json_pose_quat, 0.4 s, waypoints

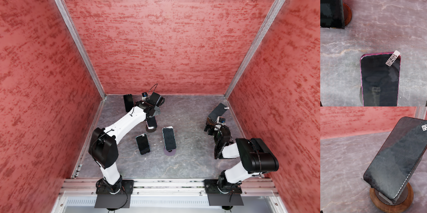R 367 -331 106, 95 -16 -26, -17 -98 -3, 95. L 399 132 206, 61 15 -78, 28 -96 3, 95. Camera -118 59 877, 64 -1 -77, 0 -100 1
{"right": {"position": [0.367, -0.331, 0.106], "rotation": [0.042, 0.789, -0.076, 0.608], "gripper": 0.095}, "left": {"position": [0.399, 0.132, 0.206], "rotation": [0.031, -0.932, -0.138, -0.333], "gripper": 0.095}}

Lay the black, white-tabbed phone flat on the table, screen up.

{"left": {"position": [0.382, 0.100, 0.206], "rotation": [0.088, -0.941, -0.168, -0.279]}}
